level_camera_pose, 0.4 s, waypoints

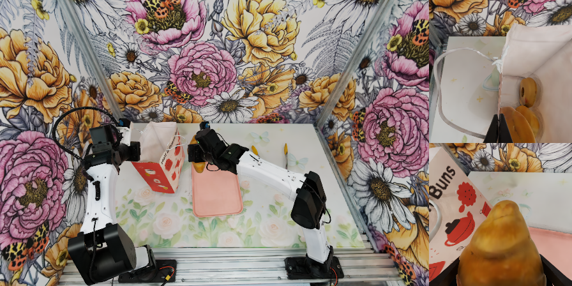R -62 661 526, -44 60 67, 90 28 34, 78. L -297 627 510, 16 63 76, 99 -10 -12, 2. Camera 888, 0 76 65, 100 -1 0
R484665382456560567590528534078 L426657377516563576599490488002

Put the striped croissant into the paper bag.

R479643382438533571578529555073 L424658378513565575599491490000
